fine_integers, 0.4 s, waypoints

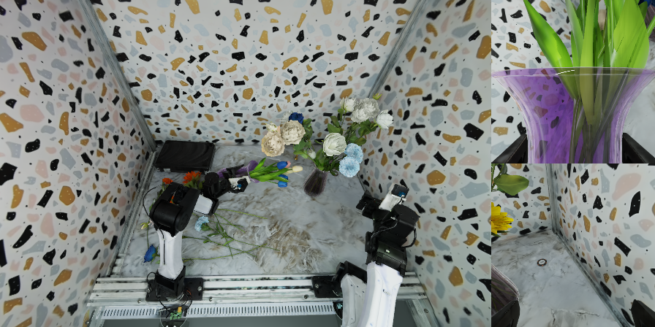R 224 -431 265, 85 -46 -25, -47 -88 1, 93. L 432 45 139, 61 -79 -5, -57 -39 -72, 72. Camera -130 61 881, 64 -2 -76, -2 -100 1
22373,-43086,26455,22075,-5463,17008,9298,43160,4467,13883,14544,-16888,21094,7181

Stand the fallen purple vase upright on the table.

22367,-43093,26463,22071,-5471,17007,9297,44965,6860,15119,15460,-13252,21924,6154
